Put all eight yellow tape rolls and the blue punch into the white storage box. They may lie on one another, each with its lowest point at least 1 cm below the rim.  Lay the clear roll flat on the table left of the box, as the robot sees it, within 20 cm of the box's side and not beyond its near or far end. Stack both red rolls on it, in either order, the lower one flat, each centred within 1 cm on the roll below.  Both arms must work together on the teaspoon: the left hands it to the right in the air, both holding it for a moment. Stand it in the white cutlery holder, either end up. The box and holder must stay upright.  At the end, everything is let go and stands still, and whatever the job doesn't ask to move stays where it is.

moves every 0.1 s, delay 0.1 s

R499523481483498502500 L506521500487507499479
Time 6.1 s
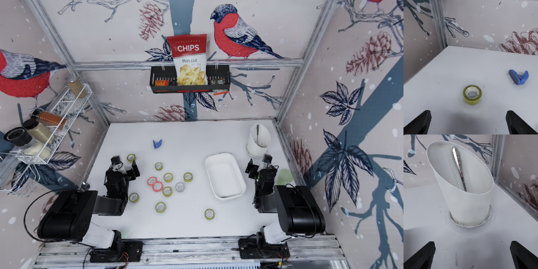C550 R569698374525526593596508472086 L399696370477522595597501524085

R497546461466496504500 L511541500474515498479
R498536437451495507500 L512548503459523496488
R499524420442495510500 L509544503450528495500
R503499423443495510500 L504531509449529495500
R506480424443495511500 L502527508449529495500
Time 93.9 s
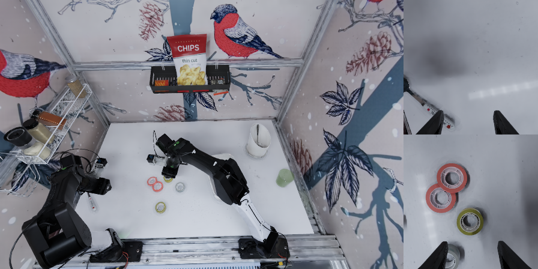C550 R453704358466593510518496598056 L382700338507595529598499480056

R497526499497501498500
R498523499497501498500
R499515498
R498504499
R498497500
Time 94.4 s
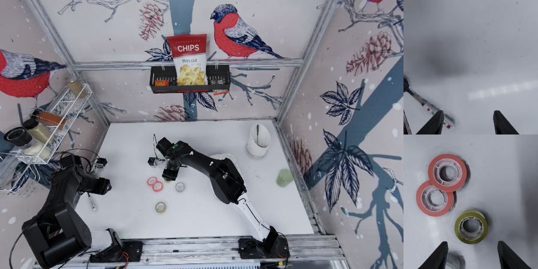C550 R453712357469595508519498598056 L382700338507595529598499480056

R498496500
R499497499
R499497499
R499497499
R500497500
R500497500
R500497500
R500497500
R500497500
R500497500
R500497501
R500497501
R500497500
R500497500
R500497501
R496504502501500501509
R492510504502500502509
R491518504502500502505
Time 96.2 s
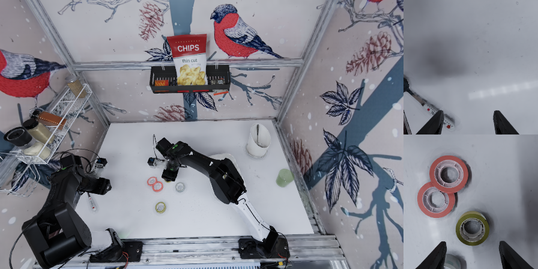C550 R452711357468594508519498598064 L382700338507595529598499480056

R491527503
R496532500499500499500
R500533498497500497500
R502529498497500497500
R502524497498500497500
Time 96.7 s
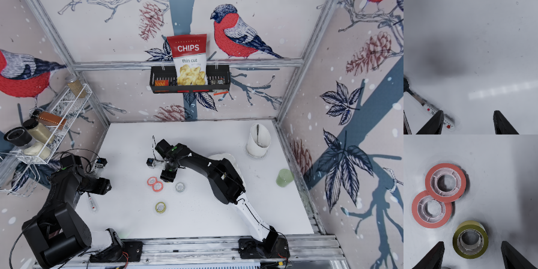C550 R450715358466594509519497598064 L382700338507595529598499480056

R502520498
R502519498
R502519498
R502519498498500498500
R502517498
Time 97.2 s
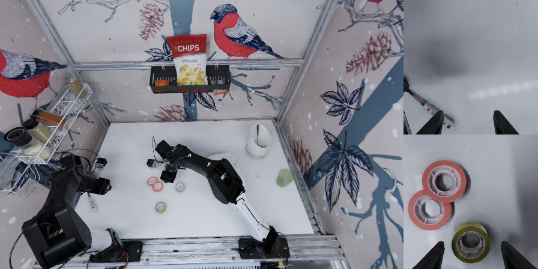C550 R450717358466594509519497598064 L382700338507595529598499480056

R502513498
R501506499
hold
R499498501
R499498501
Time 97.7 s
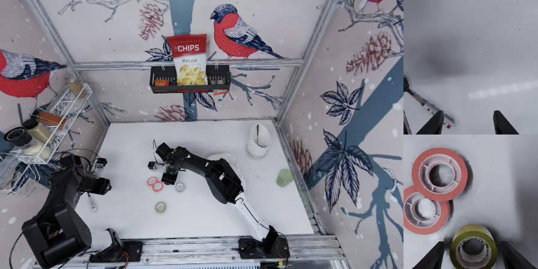C550 R451720357468594508519498598064 L382700338507595529598499480056

R500498500
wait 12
R500498501500500500469
R500498501500500500469
R500499501500500500483
R500499501500500500487
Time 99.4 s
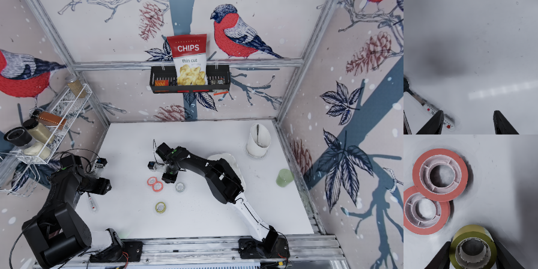C550 R451720357467594507519499598047 L382700338507595529598499480056

R500499501500500500487
R500499501500500500487
R504492499
R507485497499499499490
R523470499
R539455500500497500490
R558445504501497501490
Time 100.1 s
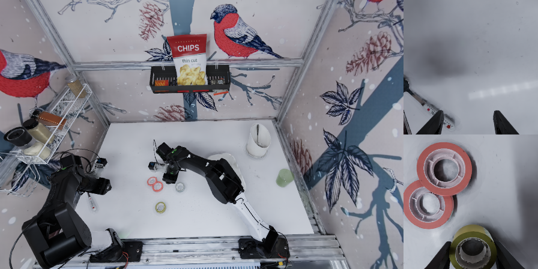C550 R455717355470595505518501598047 L382700338507595529598499480056

R571443509502497502490
R578451509501496502490
R579461505500495500490
R578469503500494500490
R576470503501494500490
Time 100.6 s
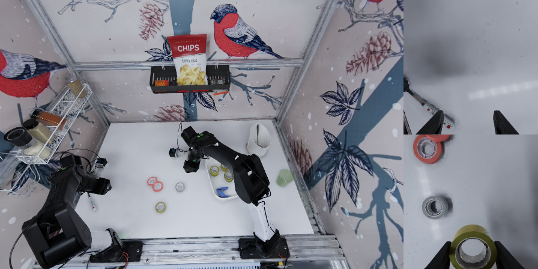C550 R481699362467594507520500598047 L382700338507595529598499480056

R570481506503494501490
R565491510505495502490
R548516507504496502490
R532534506504496501490
R514540502503496501490
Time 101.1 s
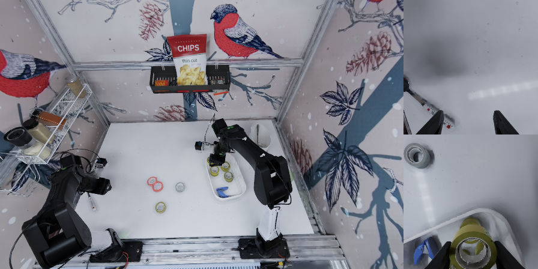C550 R511698367467594508523499597047 L382700338507595529598499480056

R503536500502496501490
R499525500502497502490
R499521498500498501490
R500516496
R500512496
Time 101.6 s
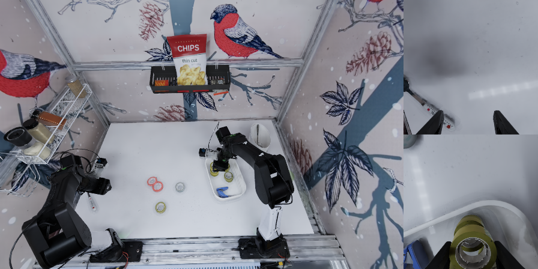C550 R512707366467594509521498598047 L382700338507595529598499480056

R500509497
R500509496
R500509496
R500508496
R500505497
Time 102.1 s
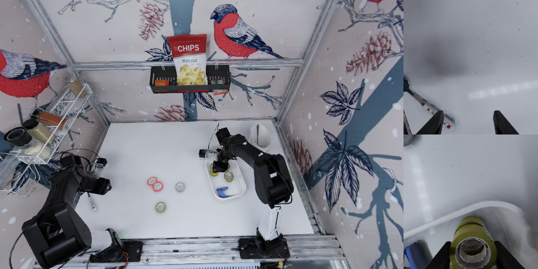C550 R512709365467594508520499598047 L382700338507595529598499480056

R500502499
hold
hold
hold
R500499499500500500527
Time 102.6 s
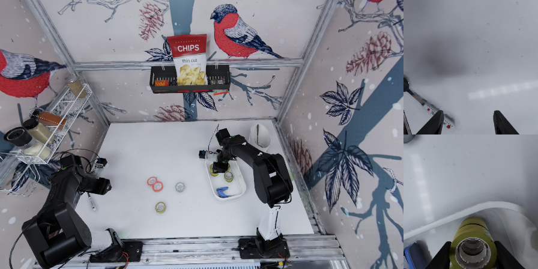C550 R512709365466594507519499598047 L382700338507595529598499480056

R500499499500500500527
R502492495498500499520
R505484491495501497500
R496466488496503496500
R487448488499504496500
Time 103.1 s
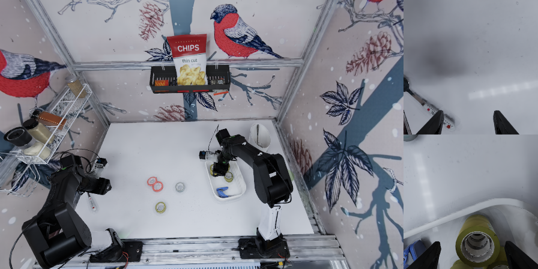C550 R512707363468595504519503598073 L382700338507595529598499480056

R465452480502505495500
R448461468504506495500
R438480458503507494500
R437494456503508493500
R440502458503509493500
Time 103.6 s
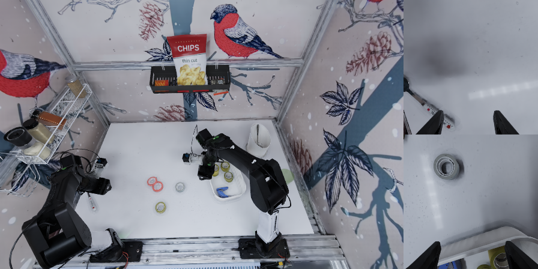C550 R490698348473596503516501599073 L382700338507595529598499480056

R441507461503510493500
R439511463502509493500
R436512464502509493500
R438511466502508494500
R441510466503507495500
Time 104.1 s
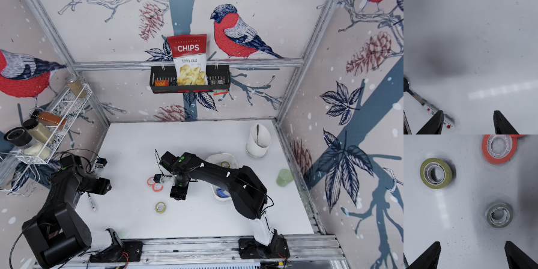C550 R463704328481598502515501599073 L382700338507595529598499480056

R452510473503506497500
R460511480503506498500
R477510491503505498500
R487509499503505499500
R496504504503504499500
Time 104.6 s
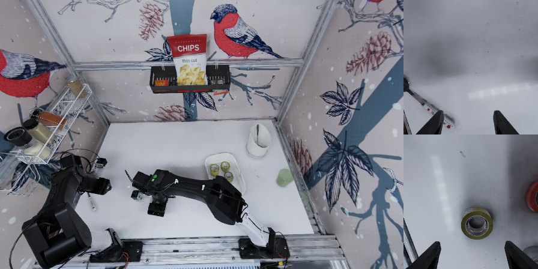C550 R448711316484599502514501599073 L382700338507595529598499480056

R497499507504504500500
R497498507504503500500
R497498507504503500500
R497498508504503500500
R497498508503503500500
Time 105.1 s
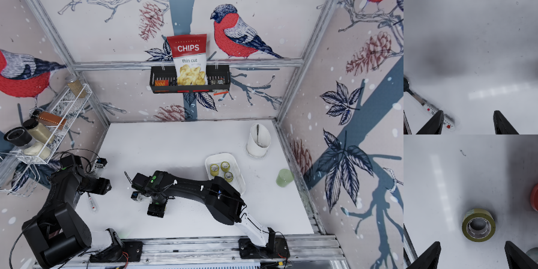C550 R448711316484599502516500599073 L382700338507595529598499480056

R498498507503503500500
R498498504
R500498502
hold
hold
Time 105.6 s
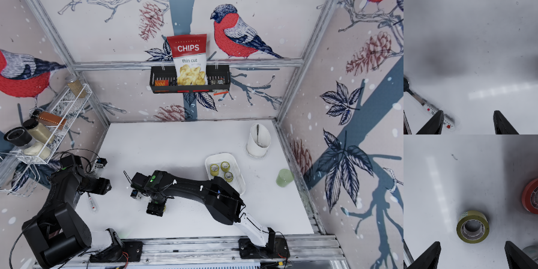C550 R447711318484599506518497598073 L382700338507595529598499480056

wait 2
R498507501500500502500
R495514502500499503500
R495523502
R497529500500499501500
R500528498499499499500
R502523498
